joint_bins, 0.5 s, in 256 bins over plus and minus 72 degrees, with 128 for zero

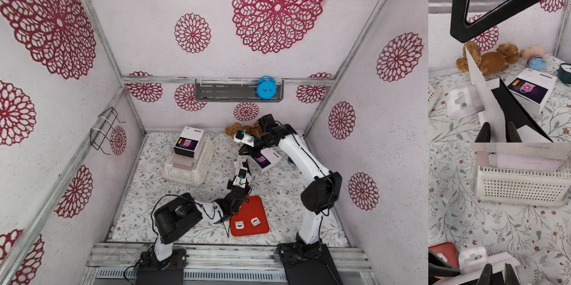R joints 17 110 111 -66 -36 -50, 393 -72 253, 16 66 -73, 97 -22 1, 11. L joints -62 108 50 50 -40 -4, 318 -72 175, 92 -37 -11, -38 -93 -4, 16. Camera -119 87 937, 65 -3 -76, -5 -100 0

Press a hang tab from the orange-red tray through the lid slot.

128 128 128 128 128 128 33 124 127 125 129 126 128 43
